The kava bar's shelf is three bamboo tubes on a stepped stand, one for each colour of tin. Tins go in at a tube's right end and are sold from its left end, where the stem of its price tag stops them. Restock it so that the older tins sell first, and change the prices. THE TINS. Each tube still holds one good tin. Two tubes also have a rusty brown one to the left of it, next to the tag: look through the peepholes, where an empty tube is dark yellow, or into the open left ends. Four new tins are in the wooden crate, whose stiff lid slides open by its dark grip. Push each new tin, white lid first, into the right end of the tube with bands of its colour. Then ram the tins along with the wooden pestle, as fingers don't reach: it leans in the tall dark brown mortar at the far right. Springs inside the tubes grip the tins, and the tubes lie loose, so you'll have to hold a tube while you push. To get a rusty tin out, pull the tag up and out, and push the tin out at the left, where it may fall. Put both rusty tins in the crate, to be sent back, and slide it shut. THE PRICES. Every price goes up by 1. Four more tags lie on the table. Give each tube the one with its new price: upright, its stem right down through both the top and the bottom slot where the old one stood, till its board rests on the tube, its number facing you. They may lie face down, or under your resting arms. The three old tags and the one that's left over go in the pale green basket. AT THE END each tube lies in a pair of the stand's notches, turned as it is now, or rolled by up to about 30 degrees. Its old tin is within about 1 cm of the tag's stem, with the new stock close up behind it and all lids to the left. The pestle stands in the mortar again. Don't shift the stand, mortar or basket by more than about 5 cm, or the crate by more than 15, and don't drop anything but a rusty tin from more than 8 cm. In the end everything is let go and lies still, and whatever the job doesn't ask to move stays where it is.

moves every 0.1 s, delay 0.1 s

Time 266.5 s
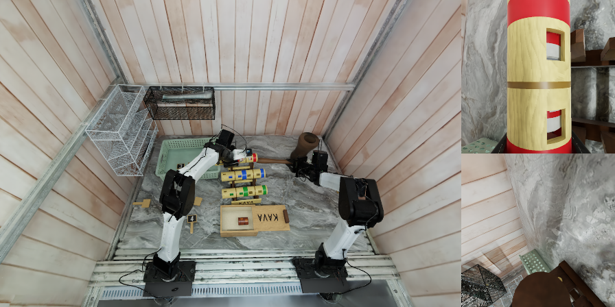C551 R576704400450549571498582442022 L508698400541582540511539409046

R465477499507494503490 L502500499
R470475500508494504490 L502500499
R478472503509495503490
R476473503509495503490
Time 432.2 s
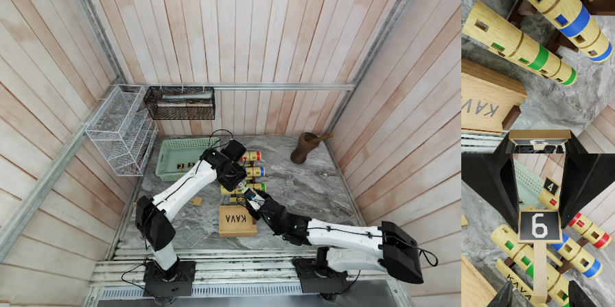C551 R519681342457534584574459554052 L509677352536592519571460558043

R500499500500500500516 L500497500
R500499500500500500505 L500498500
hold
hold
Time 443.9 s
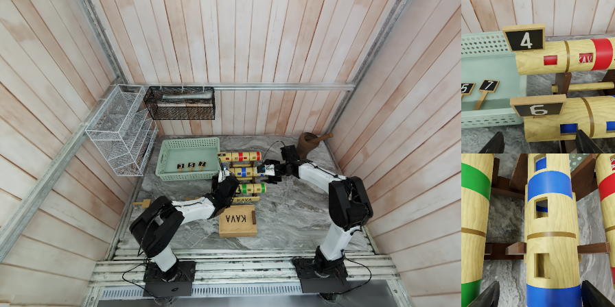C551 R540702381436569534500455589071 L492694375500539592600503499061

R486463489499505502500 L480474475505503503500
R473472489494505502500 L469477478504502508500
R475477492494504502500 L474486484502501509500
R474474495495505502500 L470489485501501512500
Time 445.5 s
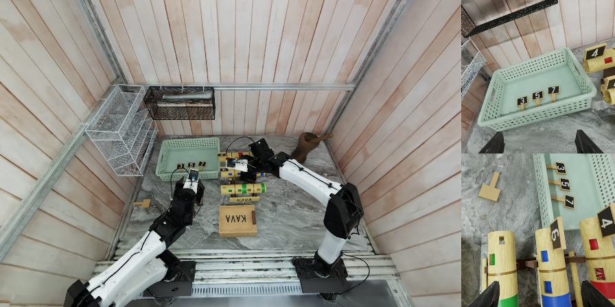C551 R504682369437572530508468594071 L457669354496527596595530496061

R468494498495507502500 L477500484496505515500
R459492497495506502500 L470497482496505517500
R468493496496505502500 L480497486497505513500
R470496496495505502500 L482492485498507513500
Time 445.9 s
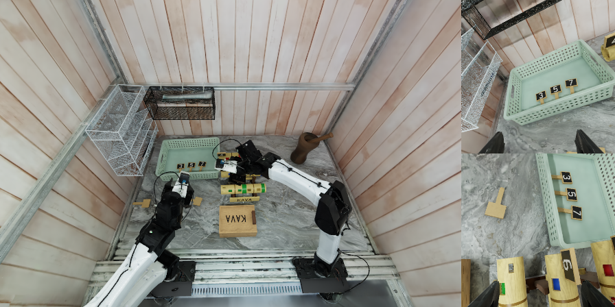C551 R493682367438573528510472595071 L446666349492527596591541496061

R469497497494507502500 L481490485498508513500
R460497497494506502500 L473483482499507514500
R468497496495505502500 L485482486501508511500
R470503495494505502500 L503488493500510508500
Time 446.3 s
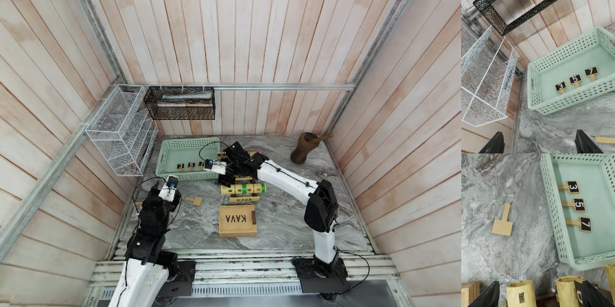C551 R480683364438574526513477597071 L433662344485526595586552499061

R470507496494506502500 L514496498499511505500
R462509497494506502500 L511496499500508502500
R470507496495505502500 L508494499502506501500
R473512496495505502500 L507492499503505501500
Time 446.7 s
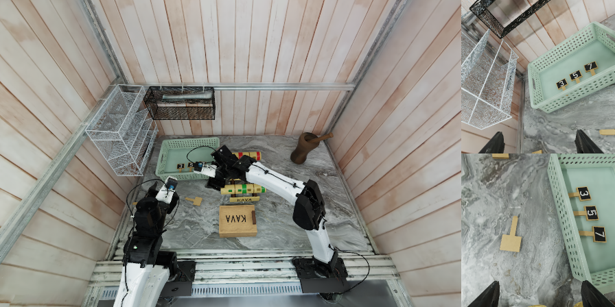C551 R472687362439575524515482597071 L435663343491529595584554492061

R475516498494506502500 L505491499503503501500
R468520500494506503500 L502492499503501500500
R474514500496505503500 L501494500
R475518498496504504500 L500497500
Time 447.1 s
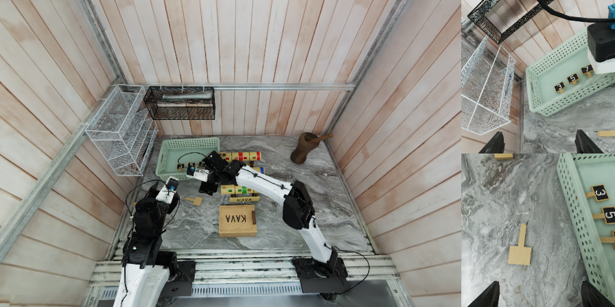C551 R464697360441578520518489598071 L437662343493528596583555490061

R474517500497505505500 L500498500
R470519502497505506500 L499498501
R473516502498504505500 L499498501
R476513502498504505500
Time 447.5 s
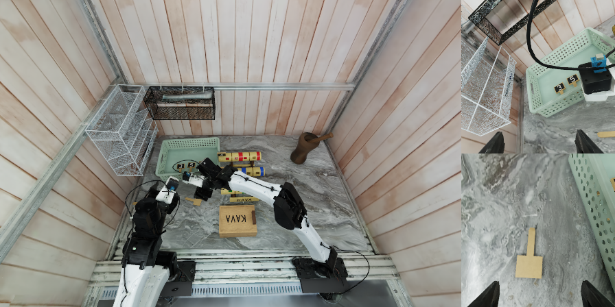C551 R459704358441579518520493598071 L437662343494527596583555490061

R478506503499504506500
R478501505500504507500
R479501505500503506500
R481501504500503506500
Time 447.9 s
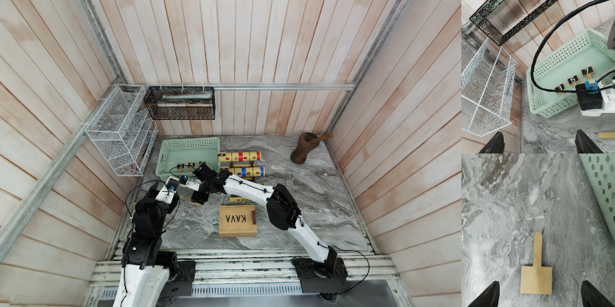C551 R455711357441579516523497597071 L437661343494527596583555490061

R483500504500502505500
R485500503500502505500
R485499503500502505500
R485499503500502505500
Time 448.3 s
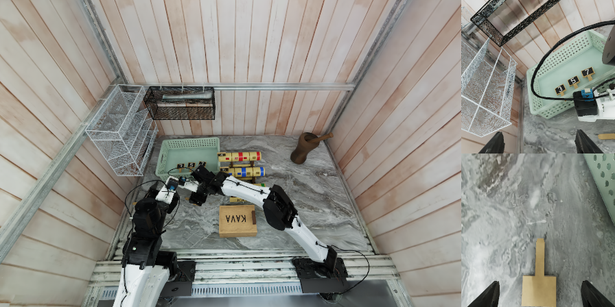C551 R453714357441579516524498597071 L437661343494526596583555490061

R485499503500502505500
R486496503500501505500
R488494503501501505500
R489492503501501505500
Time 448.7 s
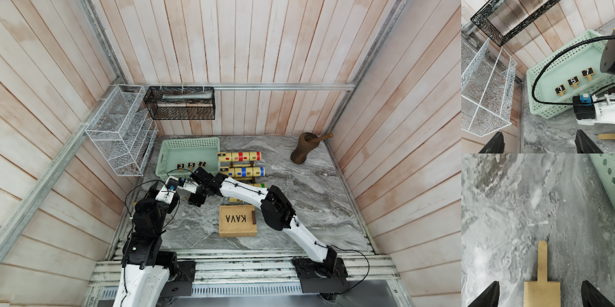C551 R452716357441579516525499597071 L437661343494526596583555491061

R490492503501501505500
R490492503501501505500
R490492503501501504500
R492493503501501504500
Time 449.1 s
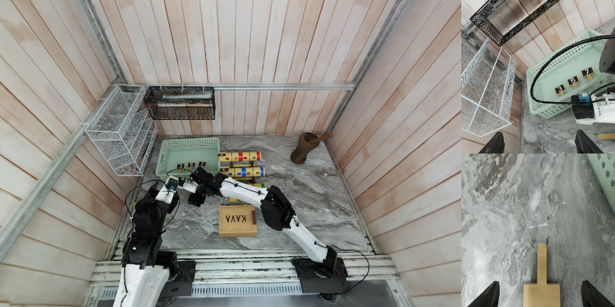C551 R451715357440578516525499597071 L437661343494526596583555490061

R494495502
R498498501
hold
hold
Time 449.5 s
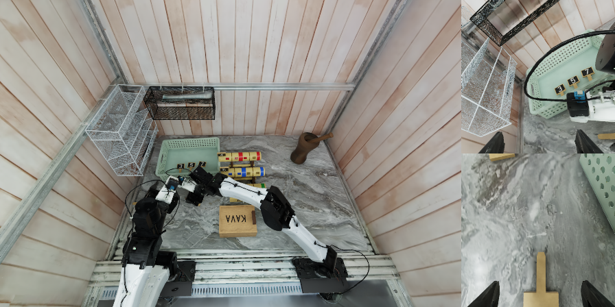C551 R449714358438576517526499597071 L437661343494526596583555490061

hold
R496512501500500499469
R492521503500500499469
R490525504500500499484
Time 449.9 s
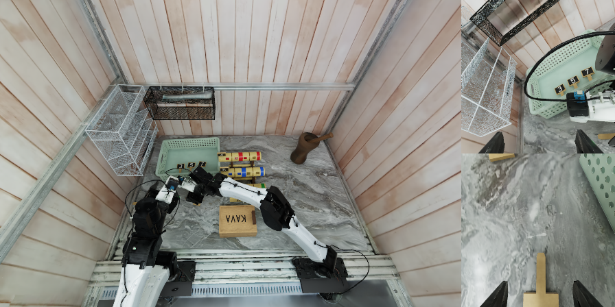C551 R448715358438576518526499597049 L437661343494526596583555490061

R493525503
R495518502
R495509503
R494505503
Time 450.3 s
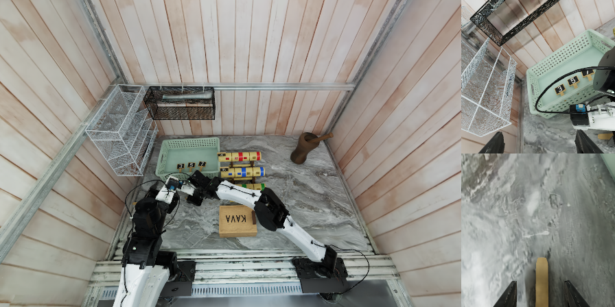C551 R447724358439578516526500597041 L437661343494526596583555490061

R495502503
R497504502
R498505502
R499507501
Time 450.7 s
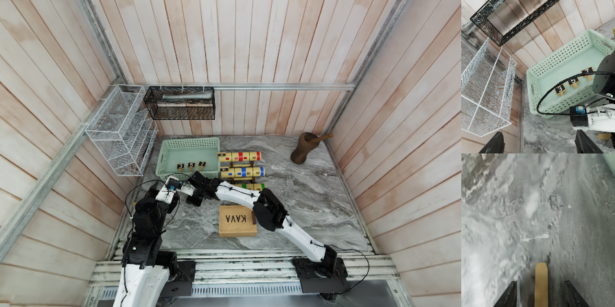C551 R445725359438577517526499597041 L437661343494526596583555490061

R500511501
R501513500
R503514499
R504513498
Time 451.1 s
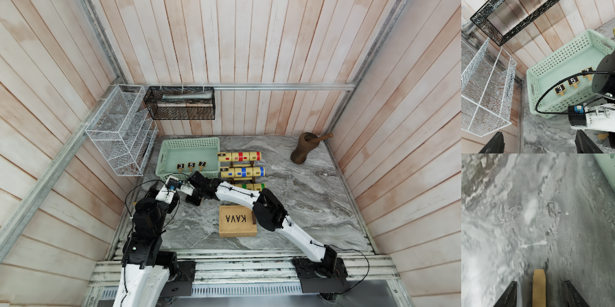C551 R444725360437575518526499597041 L437661343494526596583555490061

R504511498
R504511498
R504511498
R504510498
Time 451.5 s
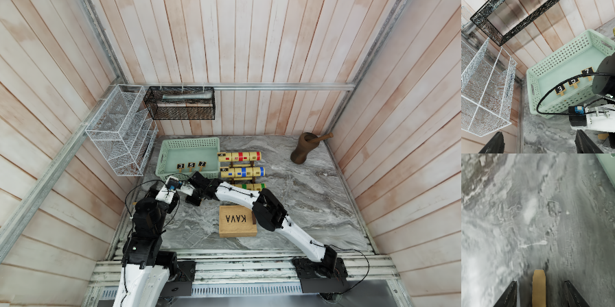C551 R444726360437576518526499597041 L437661343494526596583555490061

R503508499
R502505499
R502503500
R502503500
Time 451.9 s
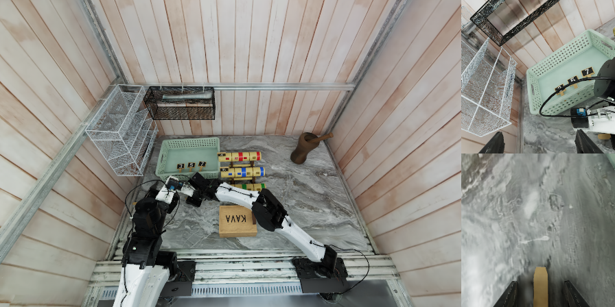C551 R445727359438576517526499597041 L437661343494526596583555490061

R502503500
R502503500
R502503499
R502502499
R502502499
R502503500
R502502499
R502502499
R502502499499500499460
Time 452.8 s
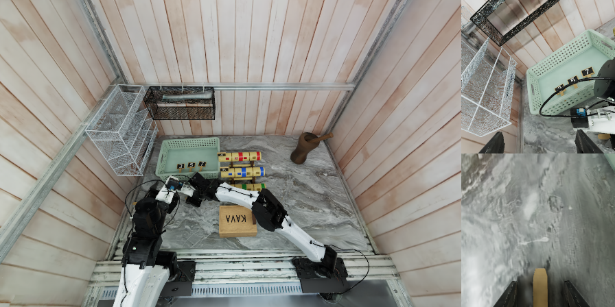C551 R445727359437576518526499597041 L437661343494526596583555490061

R502502499499500499460
R502502500499500499483
R503502501499501499490
R503502501499500499490
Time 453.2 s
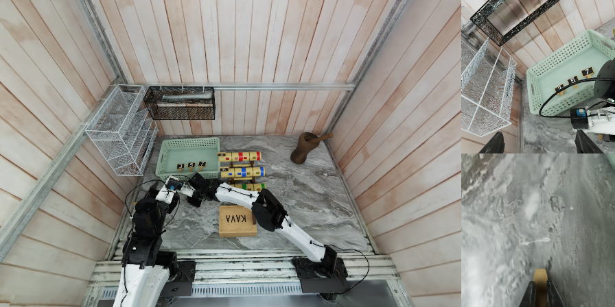C551 R445727359437576518526499597011 L437661343494526596583555490061

R503502501499500499490
R503487500
R503472500
R502470501
R506457503495504502490
R509446507492507506490
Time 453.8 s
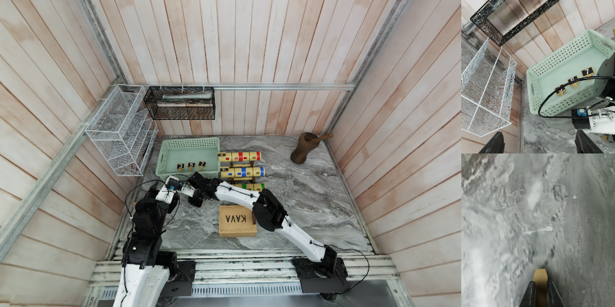C551 R447727357442580515526501597011 L437661343494526596583555490061

R506446508493507507490
R508437509489509510490
R511429509486511512490
R513422507483513514490
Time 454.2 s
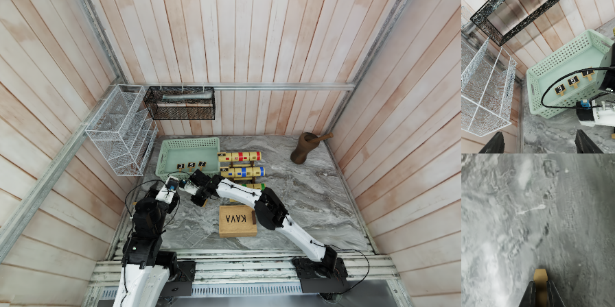C551 R453727357448585509535511593011 L437661343494526596583555490061

R505425506489509515490
R506428503488509514490
R510436500485510513490
R516439498481512512490
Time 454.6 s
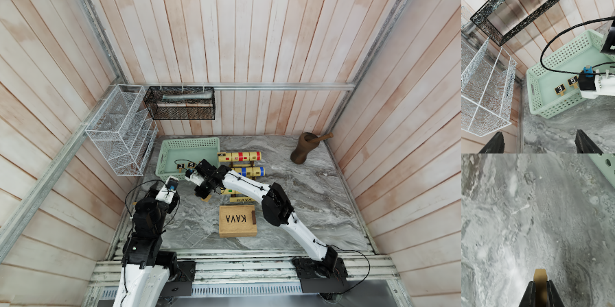C551 R458716360445584504546526585011 L437661343494526596583555490061

R518436498479513512490
R519432502479514513490
R518430502480513513490
R519432499479513513490
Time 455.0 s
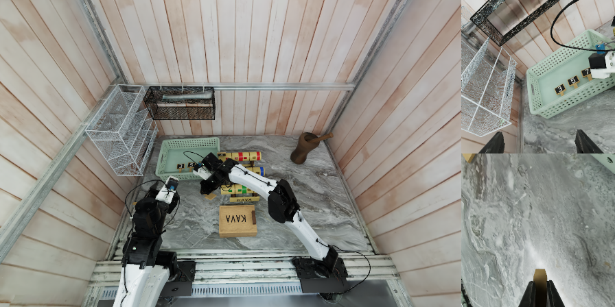C551 R466709360444582494558544569011 L437661343494526596583555490061

R516436496481511512490 L515503499502502502500
R513439495484510512490 L530505498505503504500
R512442495486508512490 L540507498507503506500
R507449495491505511490 L519505498507497504500
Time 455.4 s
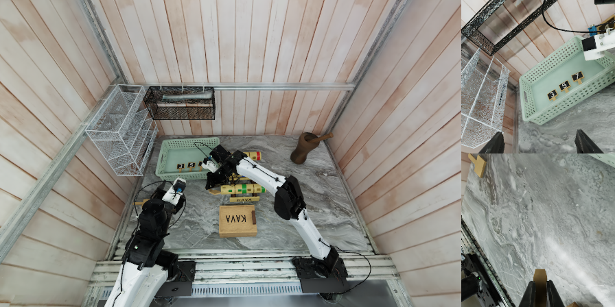C551 R473701360440579486566559547011 L449663342505525597579559481061

R507449497491505511490 L511500500509492503500
R509449498490506511490 L514500501510491503500
R512445498489507511490 L531504500510496504500
R508446499494505512490 L518504501508494503500
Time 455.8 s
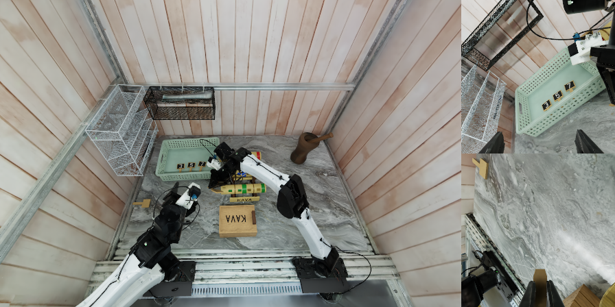C551 R476698360439577481569564535011 L457664342505519598576563484061

R509445498493505512490 L514500501509493503500
R509446497492506512490 L518497500511494503500
R512446497490507512490 L532501498511498504500
R509451498493505511490 L522503499508498504500
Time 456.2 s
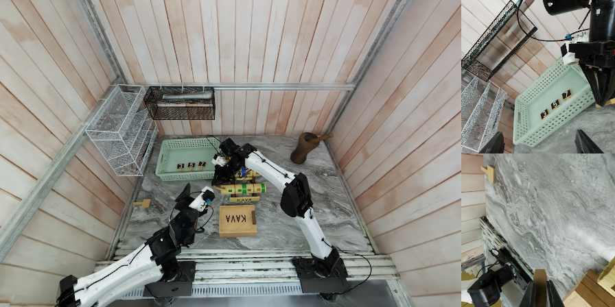C551 R480693360436573478570568522011 L467666341504512599572568489061

R510450498493505511490 L520499499509497502500
R510449497492506511490 L524496499511498501500
R511447496491506511490 L531497497511500502500
R510449497494505511490 L524501498508500503500
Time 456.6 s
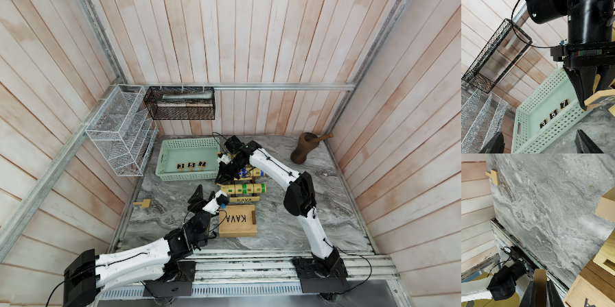C551 R484689360433570475571570508011 L478668341505504600568573493061

R505453497498502511490 L517496497508499501500
R501459496501500511490 L512491497508499498500
R499463495502499510490 L514495497507500499500
R498463496503499510490 L512497497506500500500
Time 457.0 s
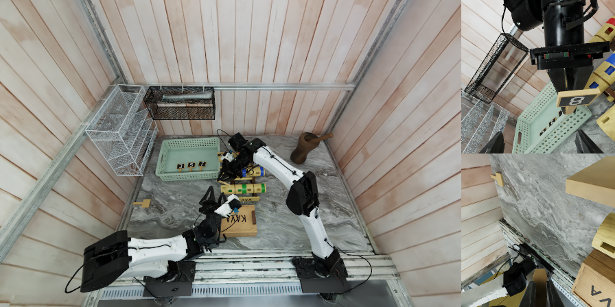C551 R486686361431568474570571499011 L486670341506499600563577497061

R498463496504498510490 L510496497505501500500
R498463497504498510490 L508495498504501500500
R498466497505498510490 L507496498503501500500
R499473499504499508490 L508497498503501501500
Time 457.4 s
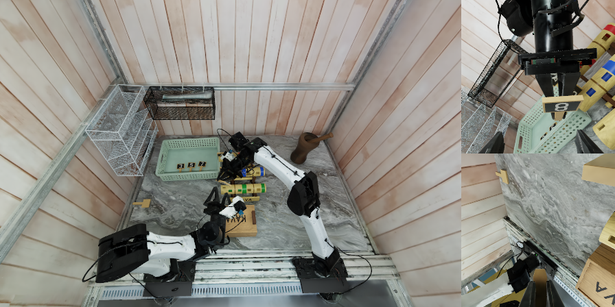C551 R486682360429565473568573499011 L490671341506495600563578500061

R499484502504500505490 L509498498503501501500
R499498503 L510497499503501501500
R499507504 L507496499
R499509503 L504495499
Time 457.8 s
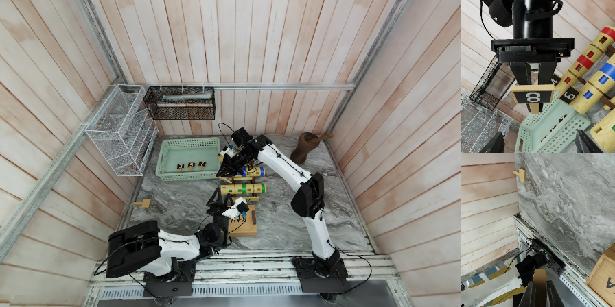C551 R486675359425562476563578503011 L493671340507493600561579502061

R500508502 L502496499
R500507502 L502497499
R500507502 L502499499
R500505501 L502499499
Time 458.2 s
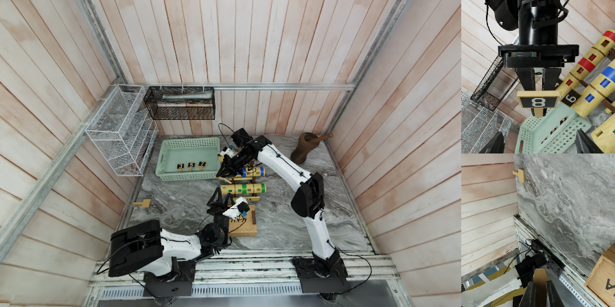C551 R486676359425562476563578503011 L493670340507492599562578502061

R500505501
R500505501
R500505501
R500504501
R500504501
R500504501
R500504501
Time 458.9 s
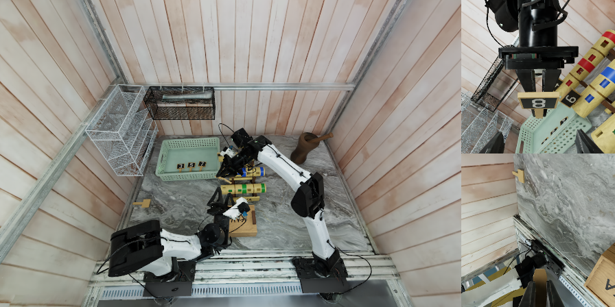C551 R486676360425562476563578503011 L493670340507492599562579502061

R500503501
R500503500
R500502500
hold
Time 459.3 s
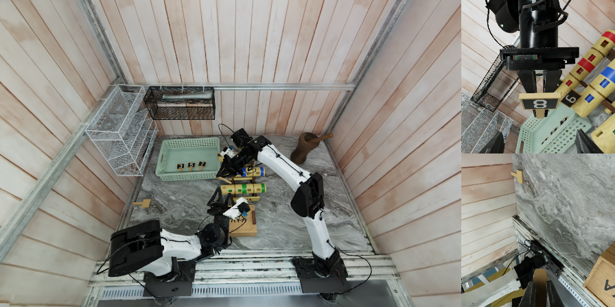C551 R486677360425562476564577503011 L493670340507492599561579502061

hold
hold
L501499509500501499500
L501499517501502499500
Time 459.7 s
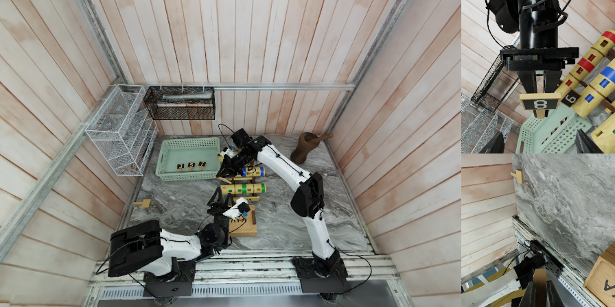C551 R486677360426562476564577503011 L493670340507492599561579502061

L501499519
L501501519
L503502516500502499500
L503503516
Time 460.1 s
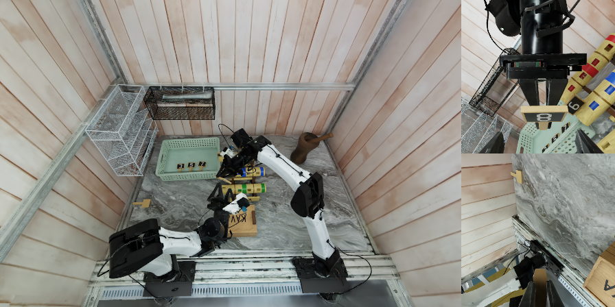C551 R486677360426562476564577503011 L493669345508490599562578502061

L503505513
L503505512
L502505511
L500504513
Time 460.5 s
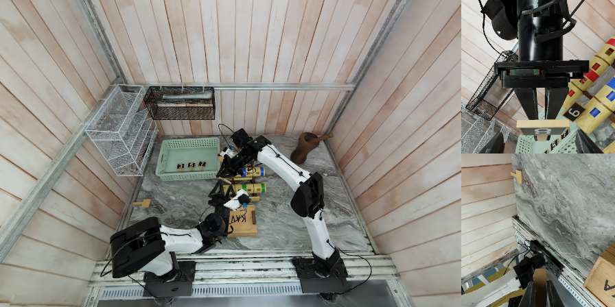C551 R486677360426562476564577503011 L494668348510490599562578501061

L500504513
L500505510
L500506507
L499506505
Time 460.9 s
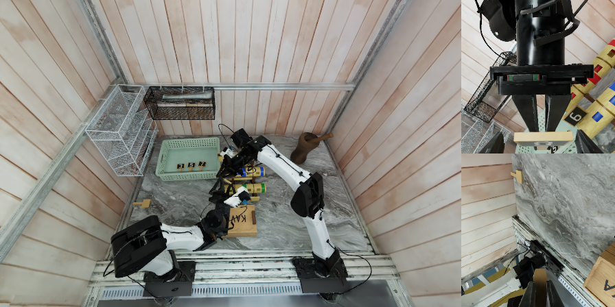C551 R486677360426562476564577503011 L495668351511490599562578501061

L498505504
L498505504
L497505504
L498504504
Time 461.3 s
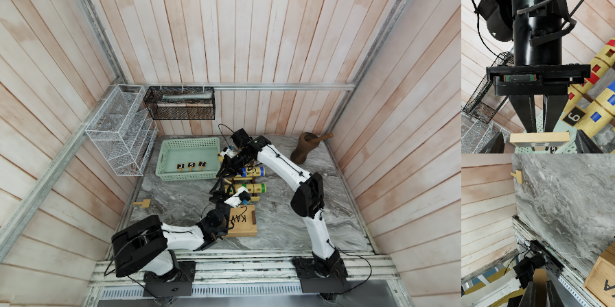C551 R486677360426562476564577503011 L495669351511491599562579501061

L498501502
hold
hold
hold
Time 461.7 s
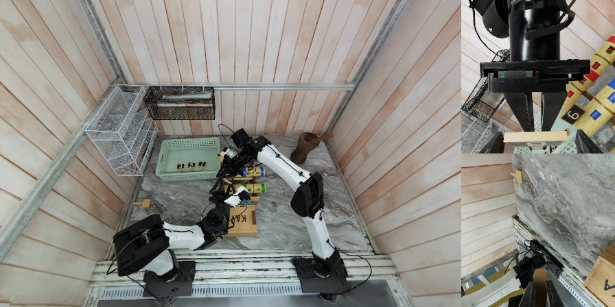C551 R486677360426562476564577502011 L495670352510492599562579501061

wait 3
L499499500501500499471
L499499500501500499471
L500499500501500499484
L500500500501501500490
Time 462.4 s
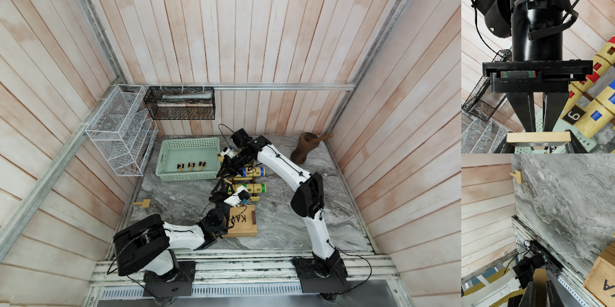C551 R486677360426563476564577503011 L495670352509491599563578501043

L500500500501501500490
L500499499500501500490
hold
hold
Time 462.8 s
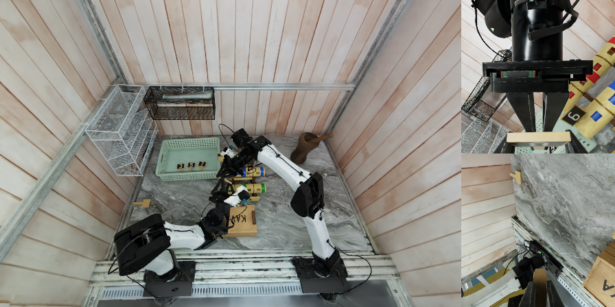C551 R486677360426563476564577503011 L495670352510491599563578501043

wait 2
R499499500499499500540
R499499500499499500540
R499499500499499501540
R500499499500500501523 L499503500
R500498499501500501516 L499505500
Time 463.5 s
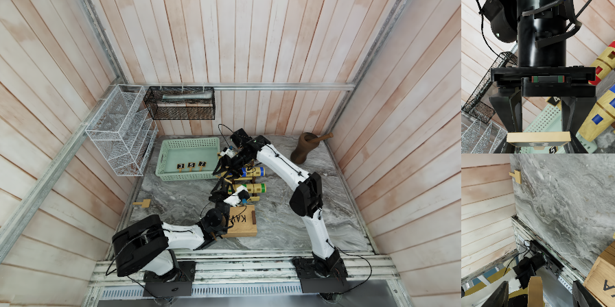C551 R486677360426563475564577502061 L495668352511490599564577501043

R500499499501500501505 L499505500
R501497500 L499505501
R500496500 L500504501
R500494500 L500503501
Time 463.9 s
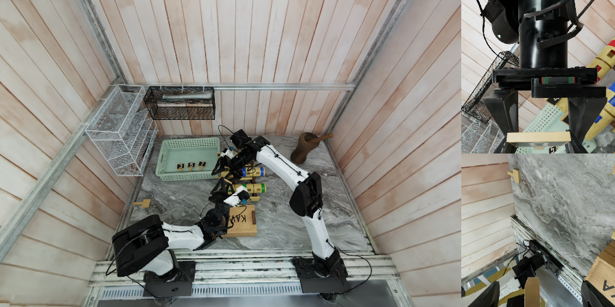C551 R486679360426563475565576501071 L495669352511490599563577501043

R512484503503502502500 L500502501
R524474507504505502500 L500502501
R534470509507504502500 L498505502497498493490
R540469511510503502500 L497508504493497486490
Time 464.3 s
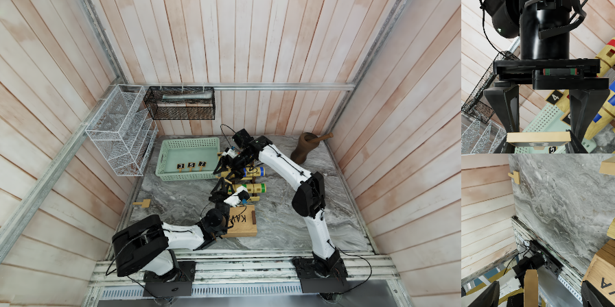C551 R489676361425562477564577500071 L495669352511491599564577500043

R537487505514495500500 L495510505490496480490
R532506499517488496500 L495508506489495476490
R527519496519483494500 L495503506490495473490
R527524496521481492500 L494503506490494472490
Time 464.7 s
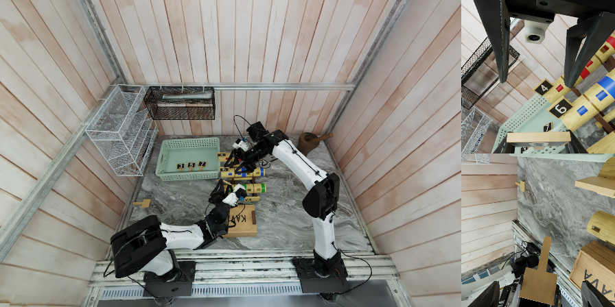C551 R500670364424563484561578512071 L494674353508499600575566495043

R529524497522480492500 L494505506489494472490
R531522498524481492500 L494506506489494472490
R533520499524481492500 L494506506489494472490
R532518498525480492500 L494507505489494473490
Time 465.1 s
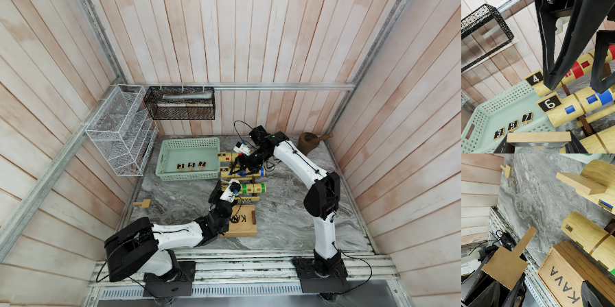C551 R506677363430569483560571537071 L493676354504510599590544492043

R531516500525479492500 L495507505489495473490
R531518500525479492500 L496506505489496473490
R532520500525480492500 L496505505489496473490
R532520500525480492500 L497505504489496473490
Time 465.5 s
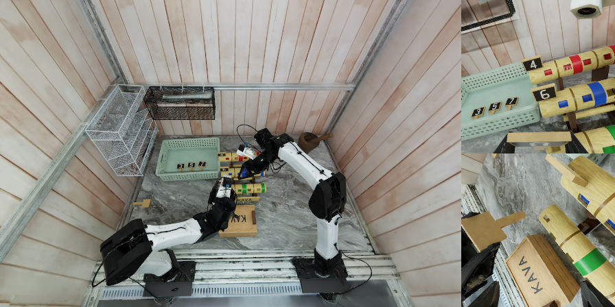C551 R514682362436576486554557562071 L490680356502521598598519494043

R531518502525480492500 L498505504489496473490
R529517505526480492500 L498505504489496473490
R529518505526480492500 L499501503492497480490
R530519505525479492500 L501496501496498487490
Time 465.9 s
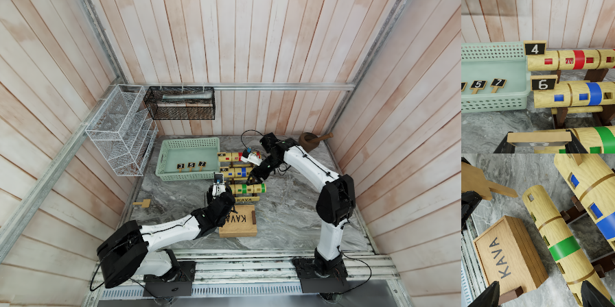C551 R522688361442581491542540581071 L489684357504532595600495498043

R530518506525479492500 L503492500499500493490
R529518507525480492500 L502489501501500496490
R528518505525480492500 L502487502502500497490
R527517505524481492500 L501487502502499497490
